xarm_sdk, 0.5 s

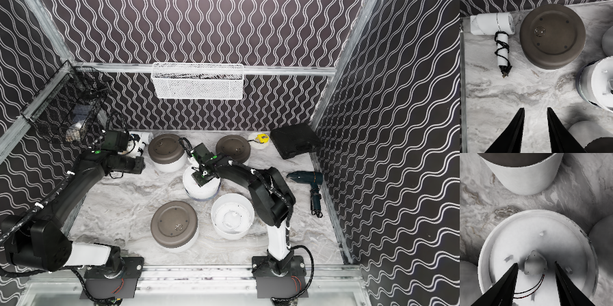R 345 2 88, 34 30 -89, 67 -74 0, 54. L 340 250 182, 51 -7 -86, -14 -99 0, 34. Camera -153 -94 885, 62 -3 -78, -1 -100 3
right.set_servo_cartesian([344.6, 2.2, 87.9, 179.7, -27.0, 42.5])
right.set_gripper_position(493)
left.set_servo_cartesian([339.8, 250.2, 182.1, 179.7, -30.9, -7.7])
left.set_gripper_position(306)

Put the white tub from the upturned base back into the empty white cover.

right.set_servo_cartesian([343.7, 2.4, 81.1, 180.0, -26.0, 42.5])
right.set_gripper_position(461)
left.set_servo_cartesian([339.6, 250.2, 182.1, 179.7, -30.8, -7.7])
left.set_gripper_position(312)
